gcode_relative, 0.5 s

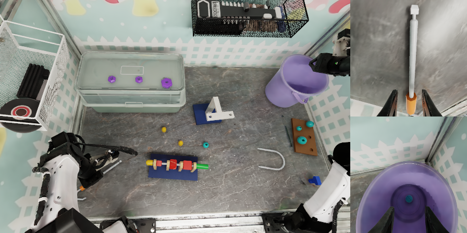R 573 -445 242, 66 -15 -74, -21 -98 1, 41. L 198 435 38, -8 -1 -100, -80 -60 7, 29. Camera 127 179 750, 40 -8 -91, -4 -100 7

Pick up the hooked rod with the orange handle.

T1 G91 G1 X-0.4 Y0.1 Z-0.1 A0.0 B0.0 C0.0 S41.2
T2 G91 G1 X-1.3 Y-0.3 Z-13.6 A0.3 B0.6 C0.0 S27.9
